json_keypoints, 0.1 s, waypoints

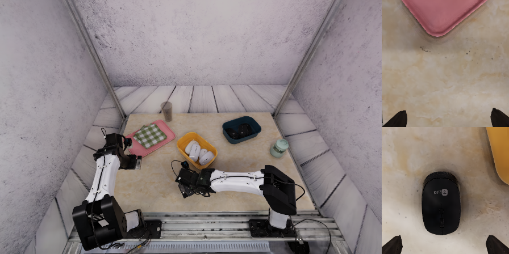R 189 62 76, 38 18 -91, 49 -87 3, 86. L 265 372 142, 32 2 -95, 1 -100 -1, 85. Camera -124 63 885, 65 0 -76, -1 -100 -1
{"right": {"points": [142.8, 39.8, 184.7, 163.0, 107.9, 74.4, 214.6, 15.9, 77.6]}, "left": {"points": [226.0, 369.8, 255.5, 265.7, 319.1, 141.4, 264.2, 424.1, 142.6]}}

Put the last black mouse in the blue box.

{"right": {"points": [142.0, 42.9, 182.4, 163.2, 114.0, 74.3, 215.0, 21.8, 75.6]}, "left": {"points": [228.0, 370.7, 252.8, 268.4, 317.9, 139.7, 268.7, 423.7, 139.9]}}
